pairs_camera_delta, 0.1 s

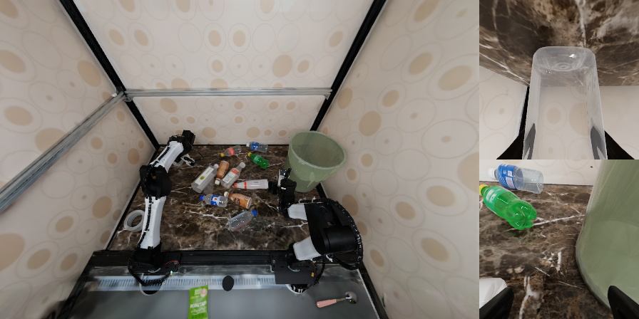R 236 130 843, 11 -37 92, 99 1 -11, 95. L -418 -21 919, -66 24 71, -33 76 -56, 55. Camera 799, 1 -64 -77

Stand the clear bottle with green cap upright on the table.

R: position x=+0 y=+0 z=+0 | L: position x=-1 y=+19 z=+15 rotation rx=-3.5 ry=+0.0 rz=+0.0 grip=-41
